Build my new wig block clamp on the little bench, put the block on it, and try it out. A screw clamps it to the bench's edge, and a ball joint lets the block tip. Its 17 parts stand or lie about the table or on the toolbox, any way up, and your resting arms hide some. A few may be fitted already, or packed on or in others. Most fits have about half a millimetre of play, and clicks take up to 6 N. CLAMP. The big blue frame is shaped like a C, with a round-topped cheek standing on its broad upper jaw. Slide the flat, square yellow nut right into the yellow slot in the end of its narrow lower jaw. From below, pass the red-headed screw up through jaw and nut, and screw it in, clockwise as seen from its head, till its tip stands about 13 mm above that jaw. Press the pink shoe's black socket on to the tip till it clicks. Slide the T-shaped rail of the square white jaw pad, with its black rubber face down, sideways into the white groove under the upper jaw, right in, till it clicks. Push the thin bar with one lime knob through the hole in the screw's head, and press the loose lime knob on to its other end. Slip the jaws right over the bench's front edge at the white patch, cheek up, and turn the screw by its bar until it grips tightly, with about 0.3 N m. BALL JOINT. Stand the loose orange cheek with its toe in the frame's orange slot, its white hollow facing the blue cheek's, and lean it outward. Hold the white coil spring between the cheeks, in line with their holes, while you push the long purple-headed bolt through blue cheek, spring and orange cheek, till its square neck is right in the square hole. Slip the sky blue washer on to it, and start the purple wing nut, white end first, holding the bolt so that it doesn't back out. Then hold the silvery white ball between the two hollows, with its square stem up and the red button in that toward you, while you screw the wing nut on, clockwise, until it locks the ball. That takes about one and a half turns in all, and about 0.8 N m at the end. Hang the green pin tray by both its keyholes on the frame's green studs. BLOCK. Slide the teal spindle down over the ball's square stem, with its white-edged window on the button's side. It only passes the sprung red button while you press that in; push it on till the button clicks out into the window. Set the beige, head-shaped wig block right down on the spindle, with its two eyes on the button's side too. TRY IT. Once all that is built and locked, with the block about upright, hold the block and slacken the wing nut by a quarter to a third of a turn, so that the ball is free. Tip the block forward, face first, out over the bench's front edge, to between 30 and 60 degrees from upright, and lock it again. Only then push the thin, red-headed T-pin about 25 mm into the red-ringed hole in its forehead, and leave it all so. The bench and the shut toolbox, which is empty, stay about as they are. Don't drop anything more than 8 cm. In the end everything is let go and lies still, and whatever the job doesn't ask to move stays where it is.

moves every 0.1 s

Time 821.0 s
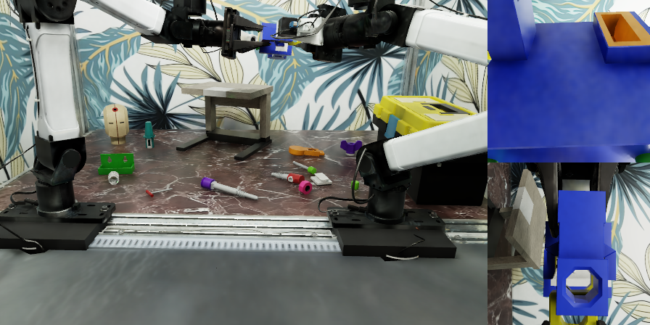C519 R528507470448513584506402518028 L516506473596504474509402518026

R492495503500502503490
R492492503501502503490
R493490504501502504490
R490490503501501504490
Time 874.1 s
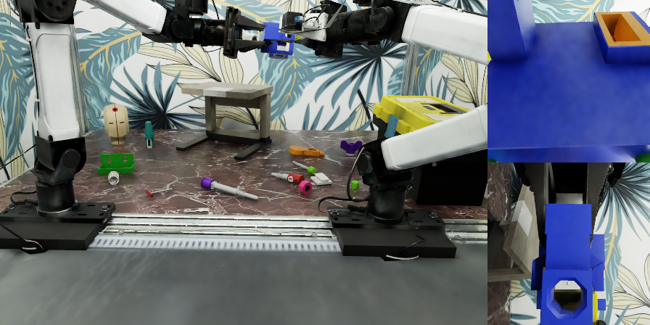C519 R528505470441511580507402519028 L517505472597505474510402518026

R511499503501506501490 L498501502
R510498502501506501490 L498500502
R509498503501506501490 L498500502
R508498503501506500490 L498499502
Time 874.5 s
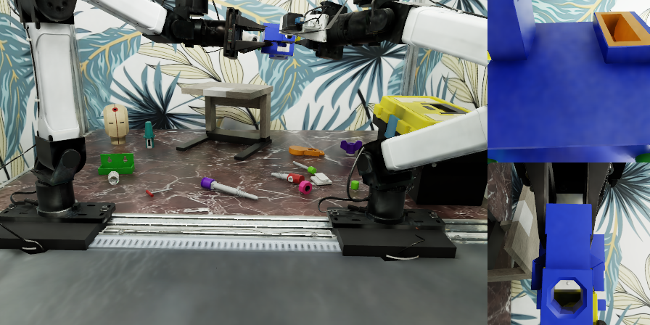C519 R528505470441511580507402519028 L517506472596505474510402518026

R508498504501506500490 L498499502
R509497503501506500490 L498499502
R508498504501505500490 L498499502
R508498504501505500490 L498499502
R508498504501505500490 L498499502
R508499504500505500490 L498499502
R508499504500505500490 L498499502
R508499504500505500490 L498499502
R508498504501505500490 L498499502
R510500504500506501490 L498499502
R513502505499507501490 L498499502
R515504506499508502490 L498499502
R516505506498508502490 L497498502
R518505507498509503490 L496497502
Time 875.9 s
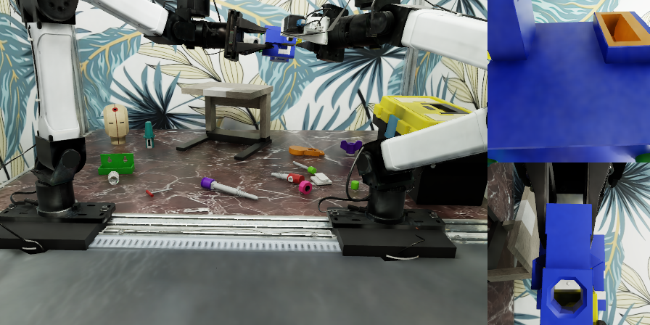C519 R529506470441511580508402520028 L518507472596506474511402519026

R517503507499509502490 L496495502
R516502507499510502490 L495494502
R515501507499510501490 L494493502
R515500508499510501490 L493492502
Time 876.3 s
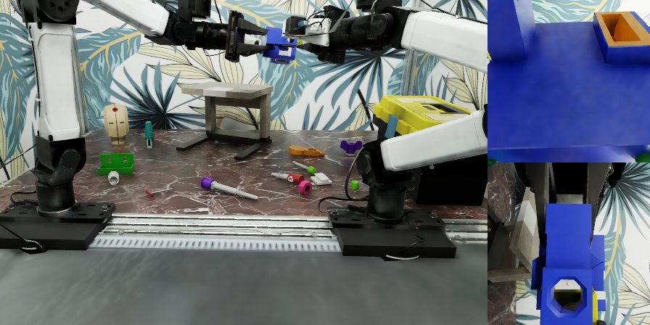C519 R529507469440511579508402520028 L518508472596506474512403520026

R515500508499510501490 L493492502
R515500508499510501490 L493492502
R515500508499510501490 L493492502
R515500508499510501490 L493492502
R515500508499510501490 L493492502
R515500508499510501490 L493492502
R515500508499510501490 L493492502
R515500508499510501490 L493492502
R515500508499510501490 L493492502
R515500508499510501490 L493492502
R517502508499511502490 L493492502
R520503509498512503490 L493492502
R522505509498513503490 L493492502
R524506510497514503490 L493491503502500498490
R525506511497515503490 L493490503503500497490
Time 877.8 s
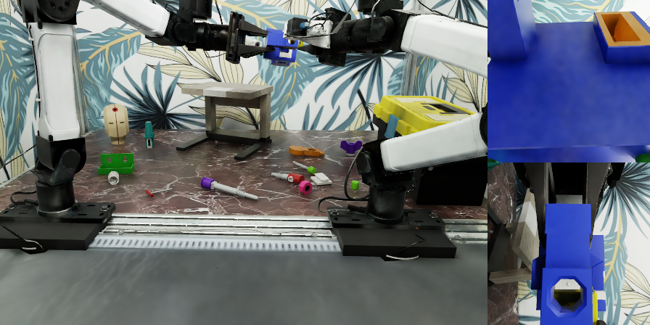C519 R530508469440511579510403521028 L518509472596507474512403520026

R525505511497515503490 L492489503503500497490
R524504511498515502490 L491487503503500497490
R523503511498515502490 L491487504503500497490
R523502512498516502490 L490487504503500496490
